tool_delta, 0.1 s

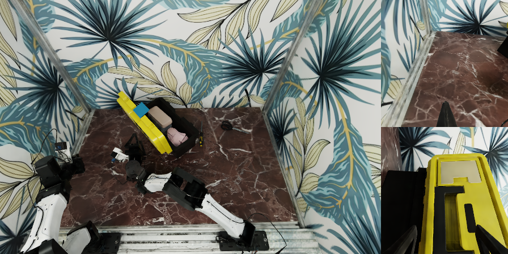R -252 756 490, -5 -11 99, -10 -99 -11, 75. L -498 744 392, -15 48 86, 98 0 18, 0. Camera 925, 0 80 60, 100 0 0

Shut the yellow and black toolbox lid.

R502483504502501494499 L500500500500500500500
